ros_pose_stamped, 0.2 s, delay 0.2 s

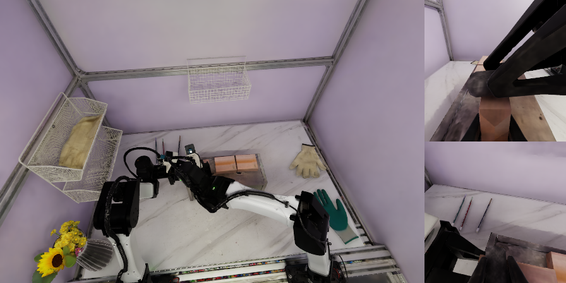R 379 109 230, 89 19 -42, 23 -97 5, 22. L 385 121 176, 4 -100 0, -100 -4 0, 21. Camera -50 55 882, 63 -4 -78, -8 -100 -2
right_pose: {position: {x: 0.3788, y: 0.1087, z: 0.2297}, orientation: {x: -0.836, y: -0.112, z: -0.535, w: 0.041}}
right_gripper: {position: 0.0219}
left_pose: {position: {x: 0.3845, y: 0.1211, z: 0.1763}, orientation: {x: 0.510, y: -0.488, z: 0.511, w: 0.490}}
left_gripper: {position: 0.0205}

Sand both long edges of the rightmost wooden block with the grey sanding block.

right_pose: {position: {x: 0.3774, y: 0.0832, z: 0.2177}, orientation: {x: -0.840, y: -0.116, z: -0.526, w: 0.065}}
right_gripper: {position: 0.0000}
left_pose: {position: {x: 0.3833, y: 0.1190, z: 0.1748}, orientation: {x: 0.512, y: -0.488, z: 0.503, w: 0.497}}
left_gripper: {position: 0.0000}
